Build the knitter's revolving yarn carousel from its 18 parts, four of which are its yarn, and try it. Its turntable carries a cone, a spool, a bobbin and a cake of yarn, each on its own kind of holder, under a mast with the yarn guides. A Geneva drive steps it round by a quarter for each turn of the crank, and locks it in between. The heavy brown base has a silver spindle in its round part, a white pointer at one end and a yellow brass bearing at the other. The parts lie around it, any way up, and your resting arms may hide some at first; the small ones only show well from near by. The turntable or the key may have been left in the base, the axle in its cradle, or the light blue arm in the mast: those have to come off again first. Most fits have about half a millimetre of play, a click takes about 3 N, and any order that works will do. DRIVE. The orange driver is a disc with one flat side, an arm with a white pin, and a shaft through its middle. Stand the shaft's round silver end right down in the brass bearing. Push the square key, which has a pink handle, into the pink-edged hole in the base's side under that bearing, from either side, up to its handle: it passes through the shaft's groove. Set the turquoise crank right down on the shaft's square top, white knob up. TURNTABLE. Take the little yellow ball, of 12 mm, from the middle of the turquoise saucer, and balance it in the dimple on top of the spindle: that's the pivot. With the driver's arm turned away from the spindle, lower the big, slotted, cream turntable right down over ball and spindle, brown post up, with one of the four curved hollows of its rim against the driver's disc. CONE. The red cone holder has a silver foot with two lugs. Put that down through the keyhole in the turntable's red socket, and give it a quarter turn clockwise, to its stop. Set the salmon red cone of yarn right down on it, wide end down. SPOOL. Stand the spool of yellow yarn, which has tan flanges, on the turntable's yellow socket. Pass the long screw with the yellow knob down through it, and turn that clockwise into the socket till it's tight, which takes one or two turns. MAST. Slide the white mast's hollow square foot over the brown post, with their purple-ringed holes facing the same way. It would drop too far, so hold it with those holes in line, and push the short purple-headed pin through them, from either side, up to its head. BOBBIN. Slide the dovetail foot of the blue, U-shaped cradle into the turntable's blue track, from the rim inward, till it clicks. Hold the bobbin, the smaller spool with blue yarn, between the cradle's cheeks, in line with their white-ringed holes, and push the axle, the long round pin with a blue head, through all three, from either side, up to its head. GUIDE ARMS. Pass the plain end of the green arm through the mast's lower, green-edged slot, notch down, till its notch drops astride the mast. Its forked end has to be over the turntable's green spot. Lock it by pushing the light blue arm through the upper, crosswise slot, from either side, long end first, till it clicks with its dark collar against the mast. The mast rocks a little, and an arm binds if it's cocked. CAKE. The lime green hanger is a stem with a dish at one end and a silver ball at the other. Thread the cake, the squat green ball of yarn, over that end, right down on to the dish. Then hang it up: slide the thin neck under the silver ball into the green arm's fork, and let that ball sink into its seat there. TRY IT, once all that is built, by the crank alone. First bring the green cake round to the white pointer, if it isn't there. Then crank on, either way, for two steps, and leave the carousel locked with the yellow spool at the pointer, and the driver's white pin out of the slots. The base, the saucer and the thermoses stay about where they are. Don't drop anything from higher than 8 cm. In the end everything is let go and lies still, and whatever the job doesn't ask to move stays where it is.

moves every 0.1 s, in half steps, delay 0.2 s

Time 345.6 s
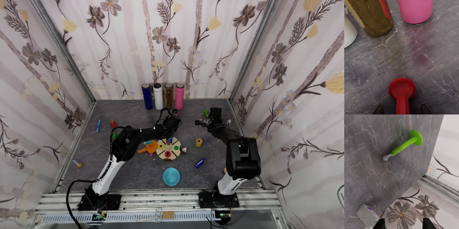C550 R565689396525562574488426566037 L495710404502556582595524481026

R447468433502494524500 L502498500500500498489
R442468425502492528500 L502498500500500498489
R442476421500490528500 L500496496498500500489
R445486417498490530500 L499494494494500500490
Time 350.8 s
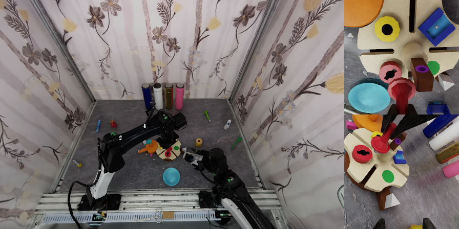C550 R522681334443545569534436569037 L496681343504600499578497562011

L488502477491500507490
L488498477491500507490
L488496477492500505490
L488496477492500505490
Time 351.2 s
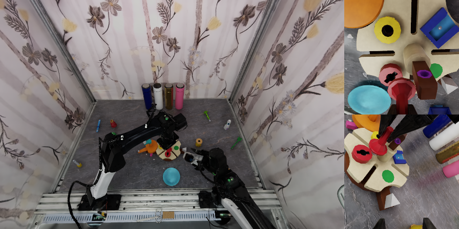C550 R522681334444545569534436569037 L496682343503600499578498562011

L488496479492500505490
L489496483494500505490
L491496489
L496496496
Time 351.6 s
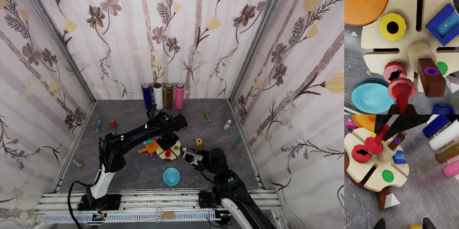C550 R522681334444545570534436569037 L495682342501600496579501562011

L500496500
L502496502
L504496502
L504496502
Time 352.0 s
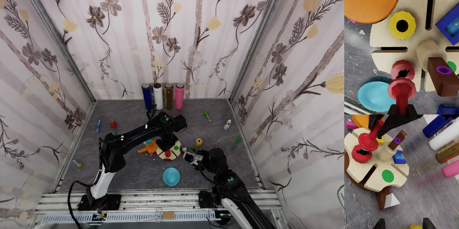C550 R522681334444545570534436569037 L494682340499600494579504562011

L504496502
L502496502
hold
hold
hold
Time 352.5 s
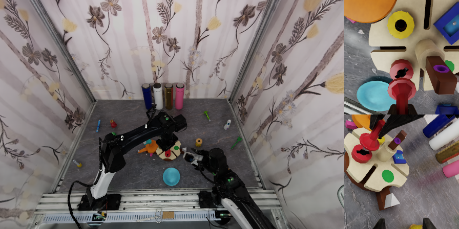C550 R522681334444545570534436569037 L494682340500600495578503562011

L500500500504498500490
L496502498506496500490
L496508500506496500490
L494512501506498502490
L496508506506498499490
L496502506506498499490
L496500504
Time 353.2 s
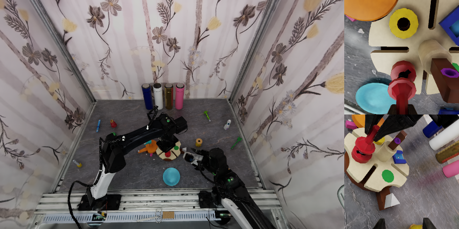C550 R522681334444545570534436569037 L494685340499600495578504563011

L494494503
L494494503
L494494503
L496494504
